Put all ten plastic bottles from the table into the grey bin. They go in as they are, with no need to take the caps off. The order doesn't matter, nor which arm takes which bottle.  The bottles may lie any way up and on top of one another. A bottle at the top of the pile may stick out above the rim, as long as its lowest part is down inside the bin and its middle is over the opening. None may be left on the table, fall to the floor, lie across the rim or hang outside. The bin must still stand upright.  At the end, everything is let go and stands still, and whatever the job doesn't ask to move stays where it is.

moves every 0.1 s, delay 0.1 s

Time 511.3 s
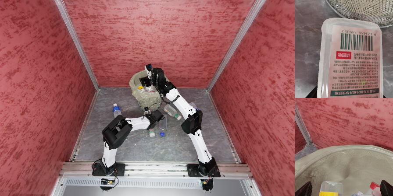C550 R499651423448534578583501556086 L508718367495581558597490523058

R516440480510500507500 L488439469506508497490
R521426478512501508500 L488441469507509498490
R527439479508501506500 L489445473507509499490
R530457482503501503500 L490448476507509500490
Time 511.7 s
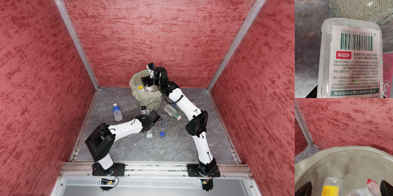C550 R503641418447530579583501556086 L504701358503578563598484515058

R529478488499502500500 L491457482506507501490
R531494490494502497500 L492457485506508501490
R533504488491502495500 L492454487507508500490
R530506487491501495500 L494454490508508500490
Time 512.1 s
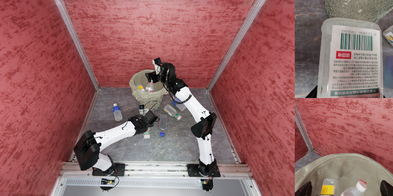C550 R511632415448528581584501554086 L502689354508575566598483507058

R532505484491502495500 L498447494509508498490
R533503483491501495500 L500441499510508497490
R530503483491501496500 L501444501510508497490
R532505484491501495500 L501442503510508496490
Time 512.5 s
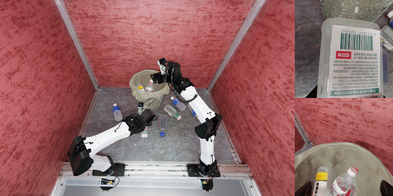C550 R521633413451537579586502552086 L501678352513570570599483499058

R533509483490501495500 L501442505510508496490
R529510484490501495500 L501446506509507496490
R531511483490501495500 L503444510510508495490
R531511483490501494500 L504443512510509495490
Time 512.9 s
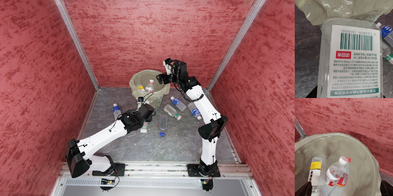C550 R530634410455544577587503549086 L501666355517565574598483492058

R529510483490501495500 L505446511510508495490
R530511483490501495500 L507446514510509495490
R531512482490501495500 L510449517510509495490
R528510482491501495500 L510454518509508496490
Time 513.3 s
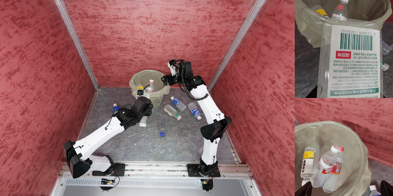C550 R539638408459553574588503547086 L502653360523559578597482485058

R529512482490501495500 L512454520510508496490
R529515482489501494500 L513451522511509495490
R527516483490501495500 L512451521511509494490
R528517483489501494500 L513448523513509494490
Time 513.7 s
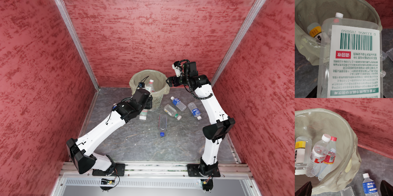C550 R548641406464561571590503544086 L503645368526555579597484480058

R528517483489501494500 L515446524514509493490
R525516483490501495500 L516447522514508493490
R525518485490501494500 L516446524515508493490
R525521485489501494500 L515444525516508493490
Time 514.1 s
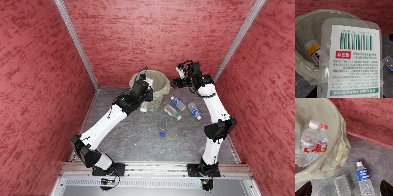C550 R556646404469568566591502541086 L505637376530549582595484474058

R523521485489501494500 L514446523516508493490
R526527486487502494500 L514444525517508493490
R528533487485502493500 L515443525518508493490
R522530488487502493500 L514448519516507493490
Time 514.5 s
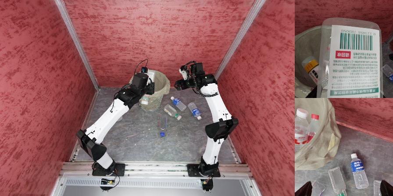C550 R564649402474574562592501539086 L508630385534542584594486469058

R523536490485502492500 L513449518516507493490
R525543491484502491500 L513449518517507493490
R530551492481503490500 L514445522519507492490
R534553492481504490500 L513446523520507492490
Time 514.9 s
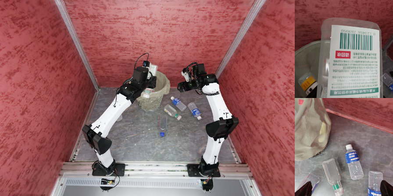C550 R570655401479580556593499537086 L511624394538535586592487464058

R534554491480504490500 L514447523520507493490
R532554489480504489500 L514447523521507493490
R532553488479504489500 L515448523522507493490
R532553487479504489500 L515450522522507493490
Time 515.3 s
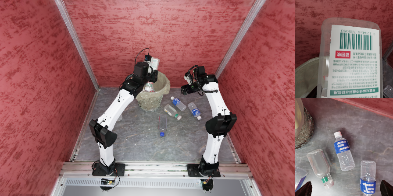C550 R580666401488588546595496532086 L514619404541525588591490461058

R533553486479504490500 L514454519522506493490
R533550486480503490500 L514456517521506493490
R532548485481503490500 L512458513520506493490
R531548485480503490500 L511457511520505493490
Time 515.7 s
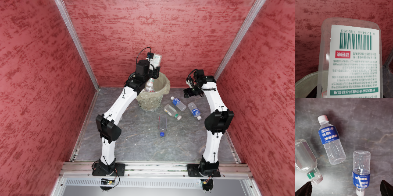C550 R589678401498594534595492529086 L518618413543516589590493457058

R528545484481503491500 L509459507520505493490
R525543483481502491500 L509460505519505493490
R522534484484502492500 L508461503518505493490
R520528484486502493500 L507464502516504494490
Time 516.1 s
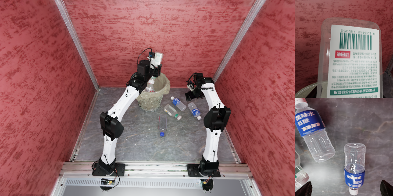C550 R596690401506597523596488527086 L520618419545508589589496455058

R517524485487501494500 L507467501515504495490
R516523485488501495500 L506467500515504495490
R514522485488501495500 L505465499515504494490
R513521485488501496500 L504464498515504494490
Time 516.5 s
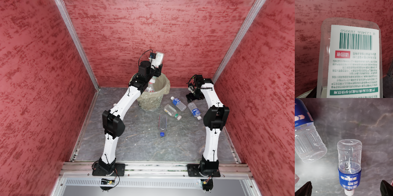C550 R601694400510598518596485526086 L522620422546504589589498454058

R513521485488501496500 L504466499514504494490
R512520484488501496500 L505468498514504495490
R510516484489501497500 L505469497513504495490
R509514484490500497500 L505468496513504495490
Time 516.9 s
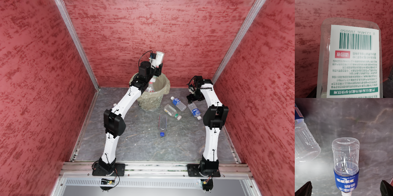C550 R603698400513598514596484525086 L523620424546500589589499454058

R509515485489500497500 L504467495513504495490
R508515485490500497500 L503467494512504495490
R508516485489501497500 L503468495512503495490
R508516483489501497500 L503469496511503495490
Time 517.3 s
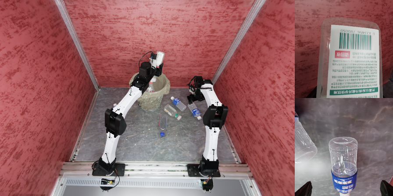C550 R604699400514598513595483525086 L524620426547498588588500453057

R508515483489501497500 L503469495511503495490
R507513483490501498500 L502468493510503495490
R506512484490500498500 L501465491511503495490
R505511484491500498500 L500462490511503495490
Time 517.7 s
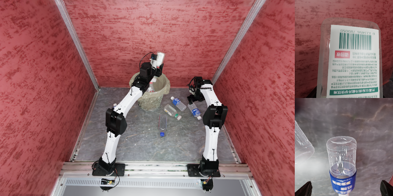C550 R605700400515598512595483525086 L524622427547498588588500453057

R504511484491500498500 L500463490511503495490
R504511484491500498500 L500466491509503496490
R503511485491500499500 L500473492507502496490
R503510487492500499500 L500482494505502498490
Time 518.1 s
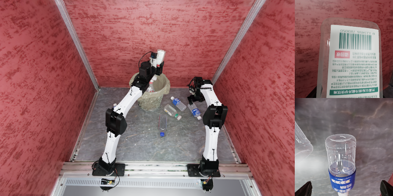C550 R606700399516598510595482525086 L525617426548492587587501452057

R502507491495500500500 L499493497
R501502495 L499498498
L499500498
R499498500 L499500499
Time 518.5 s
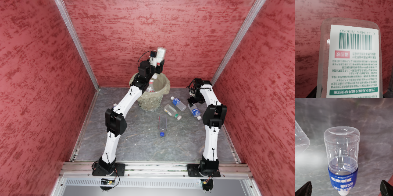C550 R607703396516599503595483526086 L525613425550487586587501450057

R499498501
R499498501
R499497501
R499497501
R499497501
R499497501
R499497501
R499497501
R499497501
R499497501
R499497501
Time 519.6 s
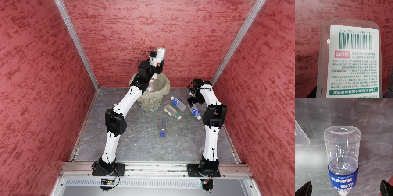C550 R607704396516599503595484526086 L525613425550487586587502450057

R499497501
R499497501
R499497501
R500497501
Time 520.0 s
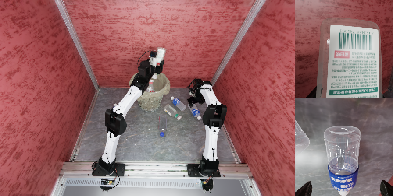C550 R607704396516599503595484526086 L525613425550487586587502450057

R500497501
R500497501
R500504501 L501508502498499501490
R501511501 L502516504496500502490
R502523500 L504528507493500504509
R503531500 L506536509491500505500
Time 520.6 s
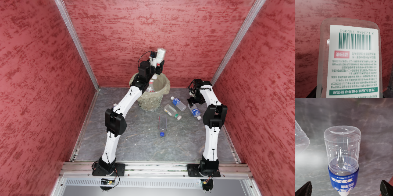C550 R607705395516599503595484526086 L525615425550489586587501450057

R504536503 L507542511489500506500
R505535506 L508548513488500506500
R505530508503500500500 L509555515487500507500
R505527508 L511562517486500507500
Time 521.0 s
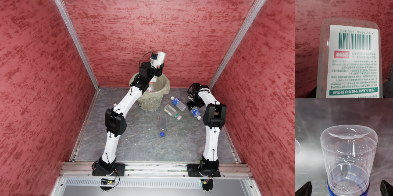C550 R607714394516599501595484526086 L525620426550497586587501450058

R504522507 L512570520485500508500
R503520505 L513577521484500508500
R503517503 L513575520485500508500
R502515501 L511569518487500507500
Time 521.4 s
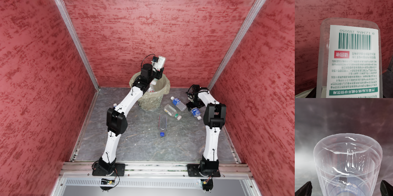C550 R608719396516599505595483526086 L527632428550509586586501450058

R502515499498500500481 L509557515489500506500
R502515498497500500481 L508548513491500505500
R502515497497500500468 L508540511493500504500
R502515497497500500478 L507533510495500503500
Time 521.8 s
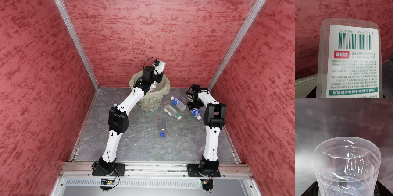C550 R608719397516598506595483526064 L527642430549519585586501450058

R502514497497500500460 L507526509497500502518
R502513497497500500460 L506523509497500501518
R501503497497500500460 L506522509497500501522
R500493496497500500460 L506522509497500501513
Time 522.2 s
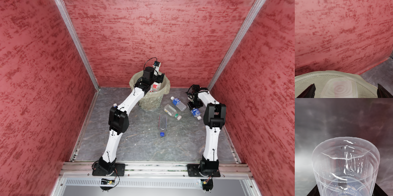C550 R608719397516598506595483526057 L528644430549520585586501450078

R497477498499500501490 L503511504498500501507
R493462499502500502490 L500499498
R483443503507499504490 L497483491
R475429506512498506490 L494469486
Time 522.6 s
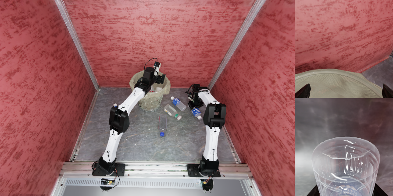C550 R607717396515599504595484526057 L528646430549522584586501450087

R471422507515498506490 L490460482
R475433505514499505490 L491463484
R473438504514498505490 L488464483500499499500
R473443503513499506490 L486467484
